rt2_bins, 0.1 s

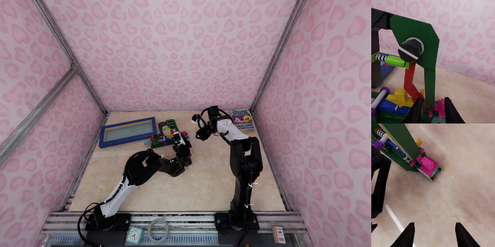R 447 -153 109, 30 45 -84, 78 -62 -6, 53. L 441 -28 105, 97 23 1, 22 -94 25, 30. Camera -114 -80 884, 64 1 -77, 0 -100 -2

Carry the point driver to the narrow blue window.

0 128 128 128 128 128 128 112 128 128 128 128 128 128 177
